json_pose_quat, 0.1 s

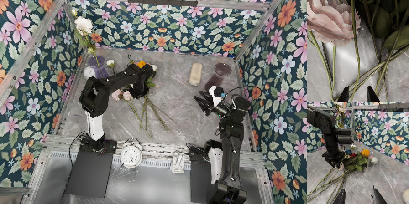R 219 -199 278, 61 78 -11, 79 -62 0, 35. L 295 107 82, 1 2 -100, 59 -81 -1, 26. Camera -183 -6 946, 46 3 -89, 8 -100 1
{"right": {"position": [0.219, -0.199, 0.278], "rotation": [0.295, -0.669, -0.325, -0.600], "gripper": 0.035}, "left": {"position": [0.295, 0.107, 0.082], "rotation": [0.007, -0.950, -0.312, -0.005], "gripper": 0.026}}

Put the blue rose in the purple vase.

{"right": {"rotation": [0.296, -0.669, -0.326, -0.599], "gripper": 0.034}, "left": {"position": [0.297, 0.108, 0.079], "rotation": [0.009, -0.949, -0.314, -0.010]}}
